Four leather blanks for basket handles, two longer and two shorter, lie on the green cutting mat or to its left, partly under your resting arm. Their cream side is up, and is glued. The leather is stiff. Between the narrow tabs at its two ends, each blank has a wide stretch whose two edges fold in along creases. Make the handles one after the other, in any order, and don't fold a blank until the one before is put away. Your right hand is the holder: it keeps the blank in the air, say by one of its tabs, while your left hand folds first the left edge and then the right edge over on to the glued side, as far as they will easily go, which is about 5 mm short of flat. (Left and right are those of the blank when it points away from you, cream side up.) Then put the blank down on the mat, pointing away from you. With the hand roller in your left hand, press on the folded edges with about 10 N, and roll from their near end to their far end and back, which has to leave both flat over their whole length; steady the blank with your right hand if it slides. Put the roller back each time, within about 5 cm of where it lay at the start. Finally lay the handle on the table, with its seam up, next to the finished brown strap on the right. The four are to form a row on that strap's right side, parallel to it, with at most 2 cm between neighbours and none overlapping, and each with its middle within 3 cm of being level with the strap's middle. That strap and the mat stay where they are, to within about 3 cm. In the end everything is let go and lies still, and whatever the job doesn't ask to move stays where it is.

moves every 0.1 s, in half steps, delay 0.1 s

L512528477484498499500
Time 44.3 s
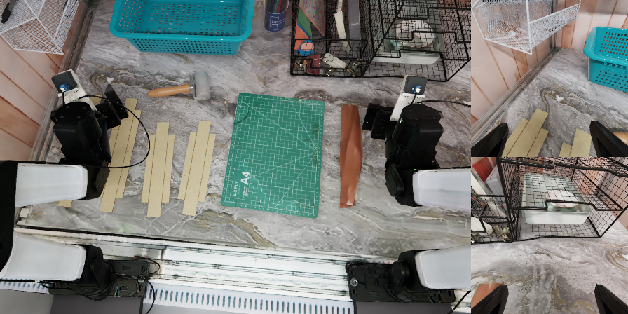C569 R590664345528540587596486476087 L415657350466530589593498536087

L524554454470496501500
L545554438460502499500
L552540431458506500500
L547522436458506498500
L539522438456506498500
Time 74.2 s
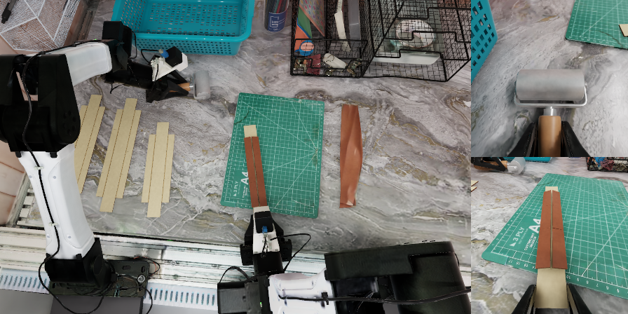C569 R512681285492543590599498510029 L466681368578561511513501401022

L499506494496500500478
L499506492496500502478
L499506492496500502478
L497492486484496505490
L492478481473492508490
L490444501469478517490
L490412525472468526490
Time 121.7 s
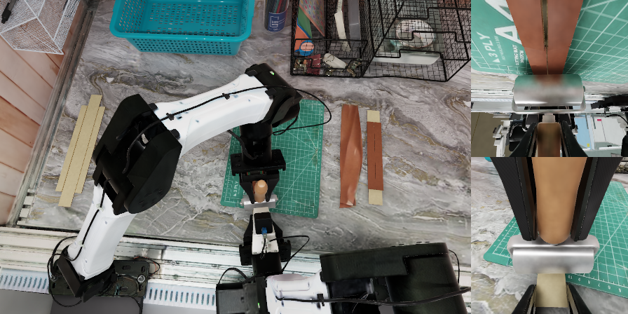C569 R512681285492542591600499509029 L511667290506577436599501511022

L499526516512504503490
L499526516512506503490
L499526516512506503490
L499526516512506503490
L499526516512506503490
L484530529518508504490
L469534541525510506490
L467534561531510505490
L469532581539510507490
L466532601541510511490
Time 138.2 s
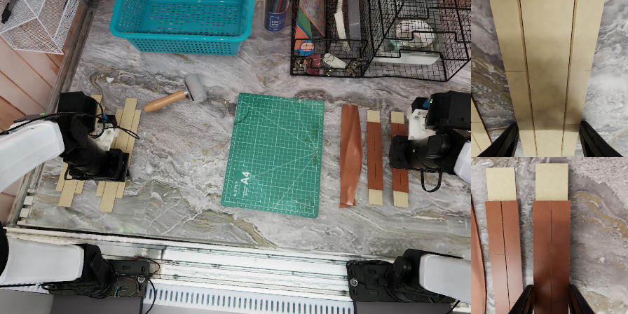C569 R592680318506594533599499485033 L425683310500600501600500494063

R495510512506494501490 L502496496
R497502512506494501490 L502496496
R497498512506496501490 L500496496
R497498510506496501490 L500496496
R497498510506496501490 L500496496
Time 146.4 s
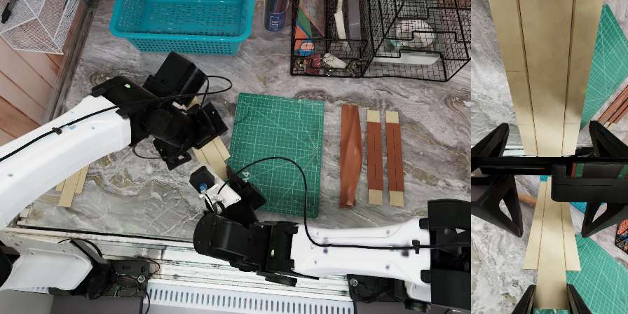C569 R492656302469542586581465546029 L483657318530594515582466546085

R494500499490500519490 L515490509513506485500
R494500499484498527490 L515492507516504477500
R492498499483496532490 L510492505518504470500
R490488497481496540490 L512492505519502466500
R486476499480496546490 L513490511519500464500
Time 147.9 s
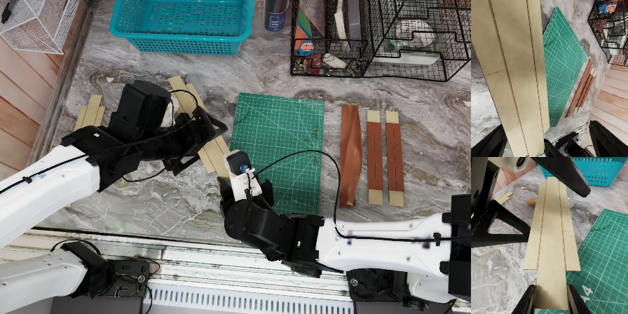C569 R494660302453545575588515546029 L487654319561572533564430533086

R488476499501494508490 L521460514501500492500
R490482499504494500490 L517468509500500498500
R492486499509494487490 L517476507496500504500
R492488497512494479490 L515484507493500511500
R492488497517494468490 L515490507489500515500
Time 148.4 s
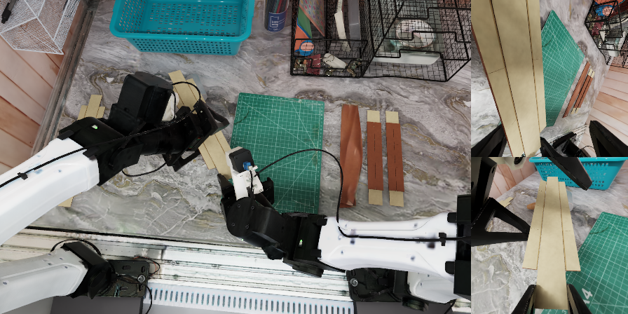C569 R494658303454544577588514545029 L488651320558575532566434535086

R492490497519494464490 L513496507488500519500
R490492495521494458490 L511504507486500523500
R488494495522494456490 L511510507486498525500
R488494495522494454490 L508512505486498527500
R488494495522494454490 L508512505486498527500
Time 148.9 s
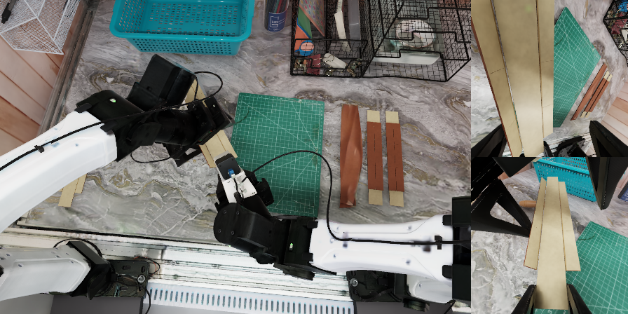C569 R495658303464544582588488545029 L489652321544586524576450541086

R488492495522494456490 L509512507486498525500
R488490497522494456490 L509514507486498525500
R488490495522494456490 L508516505486498527500
R486490495522494456490 L508516505484498527500
R486488495522494456490 L506518505484496527500
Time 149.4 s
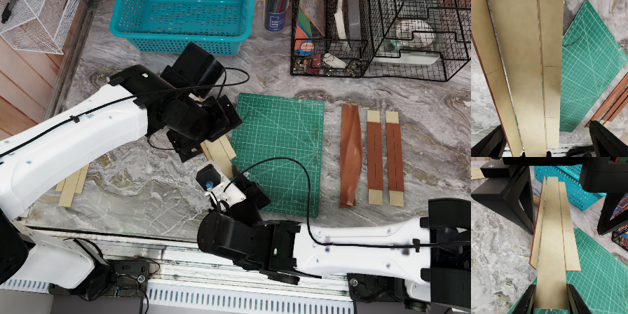C569 R495658303474541587581460543029 L491655321527595514585470543086

R484488495522494456490 L506518503484496527500
R484486495522496456490 L504520504486496529500
R484486495525496458490 L504520504486496529500
R484484495525496458490 L504522504484494529500
R484482495525496460490 L502522502484494529500
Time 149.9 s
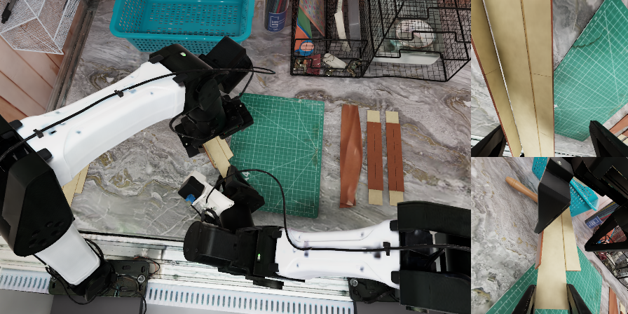C569 R495658303484535592566434537029 L492658322509600504589490545086

R484480495525498460490 L500522500485494531500
R482480496525498462490 L496522500485494531500
R482480496525498462490 L498522500485496531500
R482482496523498464490 L500524502485496531500
R479482494520498470490 L502520504488496527500
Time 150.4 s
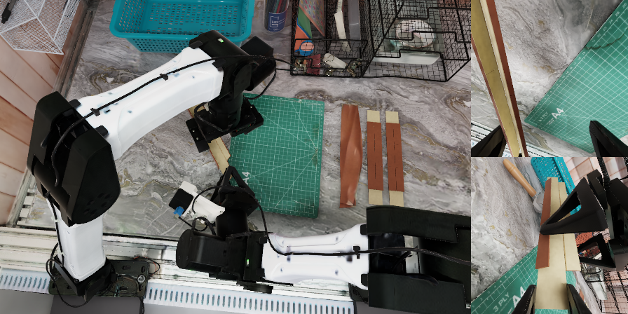C569 R495658303491526596544415527029 L493662322491599493589511545086

R479482494518498476490 L503516506492496525500
R477482494513498487490 L503508508495496516500
R477482494509498493490 L507504509499496512500
R477484492506496497490 L494492504502496504500
R477488490 L484480497506496497500
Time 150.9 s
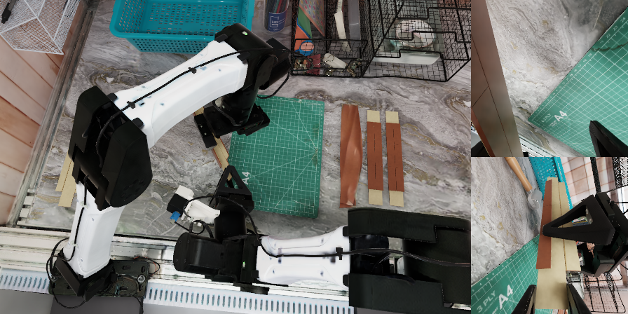C569 R495658304495520598533408521029 L494662323481598489587522544086

R477492490501496506490 L460470483507496493500
R479492492497496512490 L439458473511496489500
R488494499495498514490 L431456470511496487478
R498500502493500513490 L432464474511494485478
R502502504495500508490 L457482488505496490487
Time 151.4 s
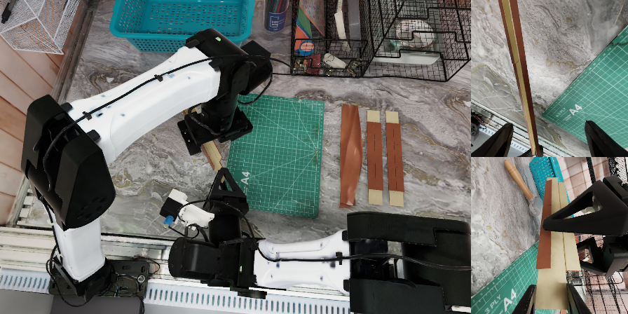C569 R492656302491520597537410522029 L484656317487599494588514545065

R504500504496502504490 L479498494
R504498504 L496504500
R506498503 L496508496
R506498503 L494508495
R506500503 L491506493
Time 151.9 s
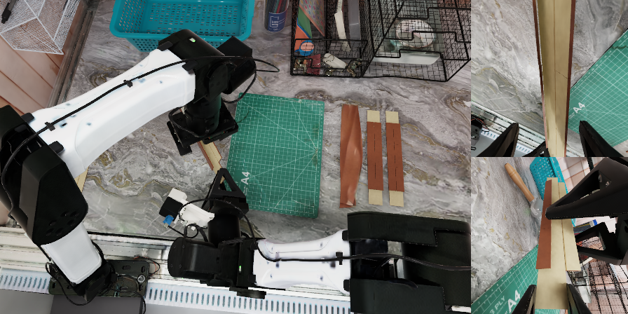C569 R492657302491521597539411523029 L482655317490599496588511545064

R504498504 L492504495
R502496504 L494502497
R500494502 L496502498
R500494502 L496500496
R500492500
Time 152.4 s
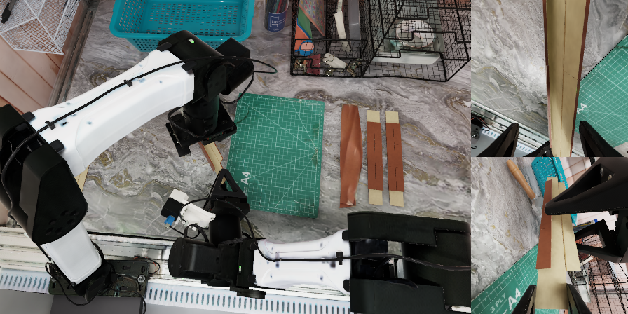C569 R492657302491522597538411524029 L482655316490599494588512546064

R500494500
R500496502
hold
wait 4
R500500500498500502490 L488496495500502498500
R498500500498498504490 L477494490500504496500
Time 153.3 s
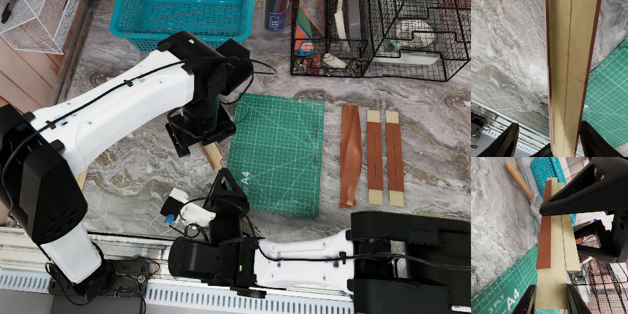C569 R492656302491522597539411524029 L481656316489599493588512546064

R498502500497498506490 L473492490501504494500
R500502498497500508490 L479490494505504490500
R504504500495500508490 L492494499507504487500
R506508499493502511490 L500500504509504485500
R508510499489502517490 L504502506511504483500
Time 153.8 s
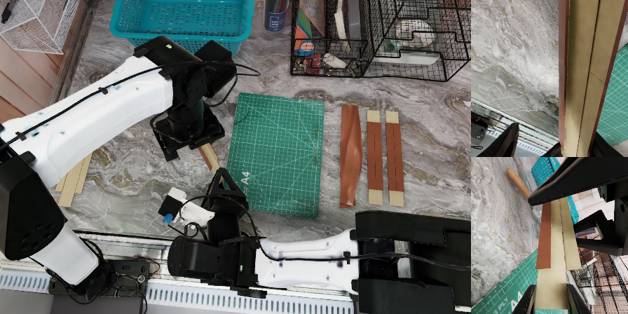C569 R490656301488524596545415527029 L477655314495600495588507546064

R508510499486502521490 L511502507512504479500
R510510501482502526490 L513502511516502473500
R510510503480502530490 L515502513518502470500
R512512503479502532490 L519506514517502466500
R514514501477504534490 L523510514517504466500
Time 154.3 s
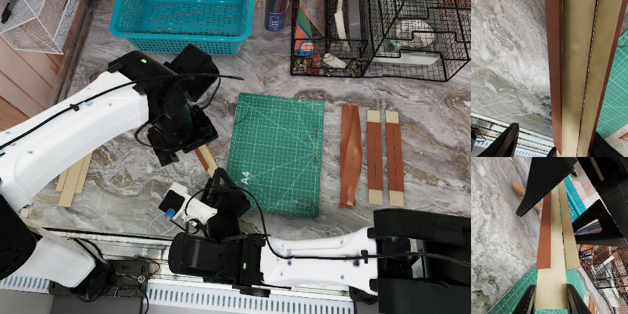C569 R489655301481531593559428536029 L476655314509600504588490547064

R516516501477504536490 L525514514517504466500
R516516503475504538490 L525512514519504466500
R516514503475504540490 L525512516519504466500
R514510505475504542490 L524508518521504466500
R514510505477506542490 L524508518521504466500
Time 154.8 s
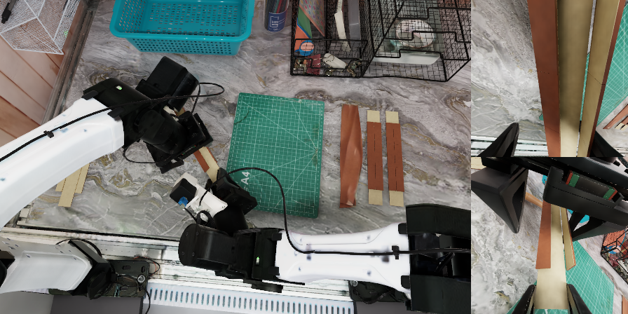C569 R489655301472540587574451547029 L478659314528595513583469546064

R512510505477506542490 L524508518521504466500
R512508505478506544490 L522508518521504468500
R512506505478506544490 L522506520523504468500
R511504507478508544490 L522504520523504468500
R509502507478508544490 L522504522523502468500
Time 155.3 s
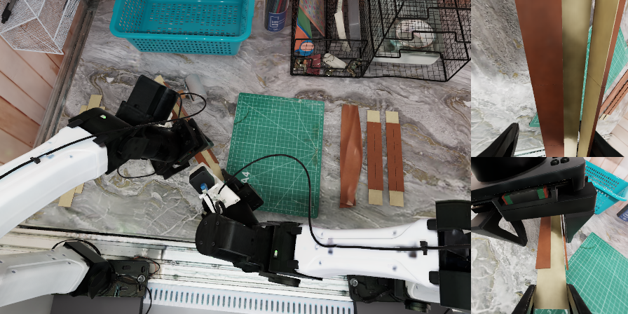C569 R490656300460545580582479553029 L479662315546586522575449542064

R509500507476508546490 L522504522525502468500
R511500507478508546490 L520504520525502466500
R509496507478508548490 L520500522525500466500
R507494509478508548490 L518498523525500466500
R509492511478510548490 L518498523523498468500
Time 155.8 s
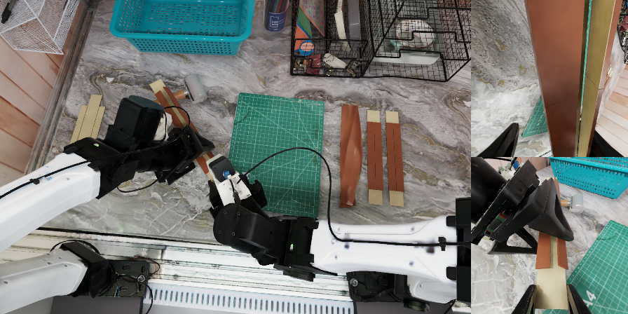C569 R490657300449546573584509553029 L481665315561573530564432536064

R511492511480510546490 L516498521523498468500
R511492513483510540490 L509502515520498472500
R513494513487510533490 L503506510516498475500
R513494515492510525490 L497510506509496483500
R515494515497512516490 L492514503503496490500
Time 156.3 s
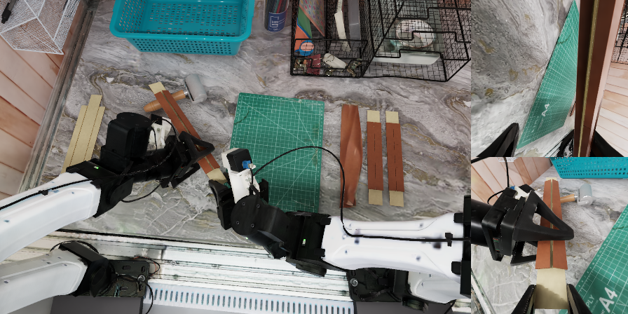C569 R490658299440544566580533551029 L482667315572560536552420530064

R517492517501512512490 L505492508
R518492519503514508490 L517472513498500498500
R518494519504514506490 L505466492494506503500
R518494519504512504490 L490464473492514505500
R549518508505524492490 L472434480514520503500
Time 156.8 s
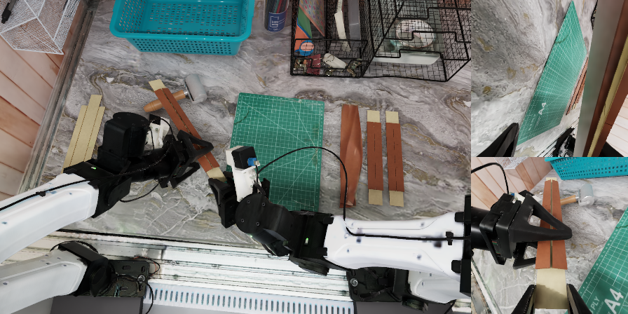C569 R490656300439541568579537548029 L481664314572560535552420532064

R578536497504534480490 L461410495534528501500
R590544478507540469490 L460424529549536504500
R582546455507538461490 L468444553557546509500
R569544440507532459490 L483480562559556513500
R569542442506532457490 L495496561562564517500
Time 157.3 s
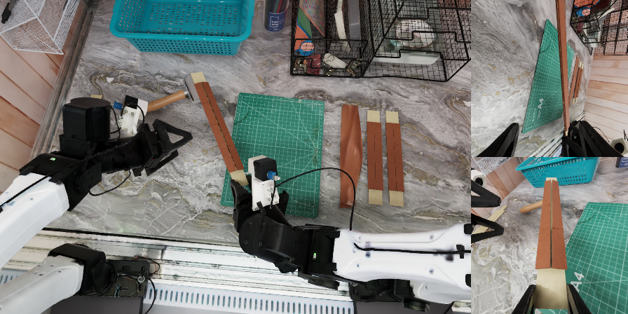C569 R503661296461543581592525531029 L470655319573558536559420509064

R562532453507530461490 L503500560566568516500
R559530457509530463490 L506496566571568514500
R547540462507528467490 L504498568571568514500
R537544463507526469490 L502502566571566512500
R524560470506520473490 L502504568569566512500
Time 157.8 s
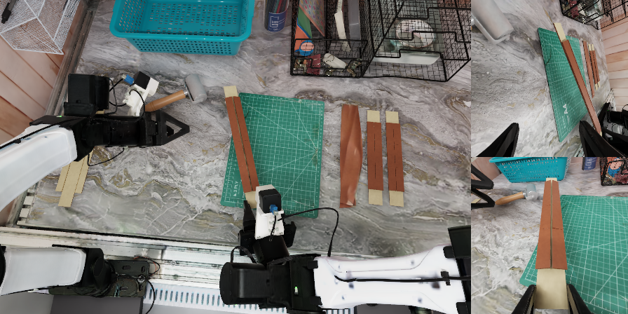C569 R508665288481544588598513515029 L468660330577558525563431465064

R514572473506514475490 L500506566569566512500
R521578482504508476490 L500508566569566512500
R525574488504504476490 L499510564567566512500
R523556492502500480490 L497512562565568513500
R517546492502498482490 L497516562565568513500
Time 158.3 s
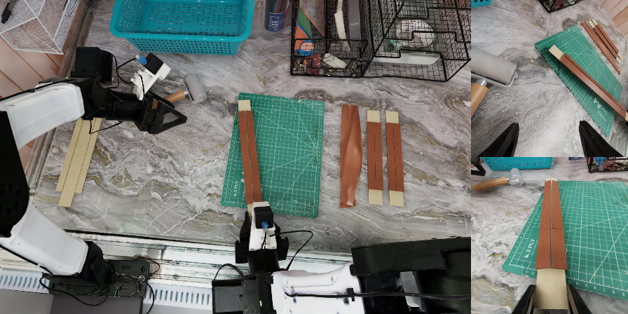C569 R509677286491544589600506507029 L466664343578560517549458424064

R517536492502496482490 L497518564563566511500
R519532492502496480490 L498520566561564511500
R521526492502496480490 L496522575553554508500
R521522492502496480490 L495526583545544506500
R521520492502496478490 L492528577532530503500
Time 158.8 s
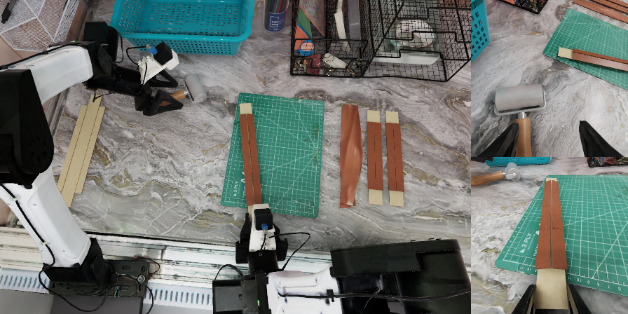C569 R509680286490544589599508507029 L464667358577562511521490403064

R521520492502496478490 L494528571522520502500
R521520492502496478490 L498522542512512499500
R521520492502496478490 L500514524508508499500
R518516494502496480490 L503512510504504498500
R516510495499498484490 L503510510
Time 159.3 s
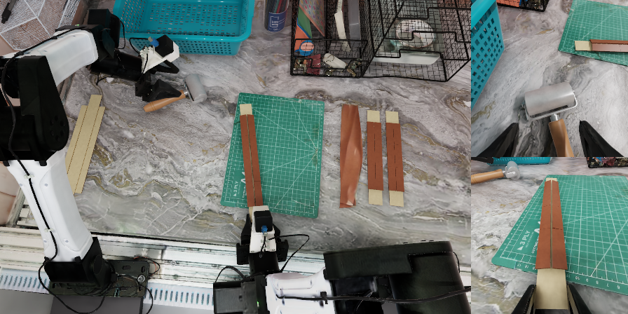C569 R510681285491542590600503508029 L463670365577563510514498401064

R510506497497498490490 L503510512
R506506497497500494490 L503510512504502498500
R502506498 L503508512
R500504498 L503504510
R500504498 L503498508
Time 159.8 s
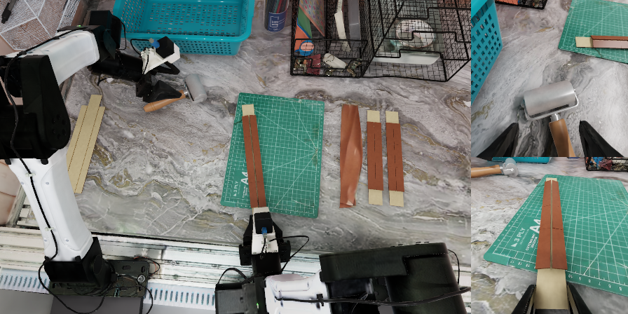C569 R511681285493542590600499508029 L463672366577563509514498401064

R500504498 L504496506
R500504498 L504496504
R500504498 L504498502
R500504498 L504498500
R500504498 L504498500
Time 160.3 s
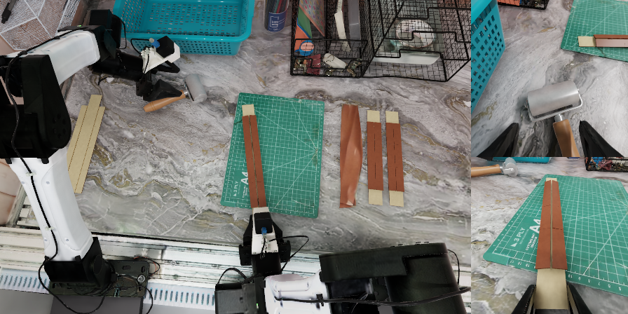C569 R512681285493542590600499508029 L463671367577562511514500401064

R500504498
R500504498
R500504498
R500504498
R500504498
R500504498
R500504498
R500504498
R500504498
hold
L499504512506488499500
L498508526514474501500
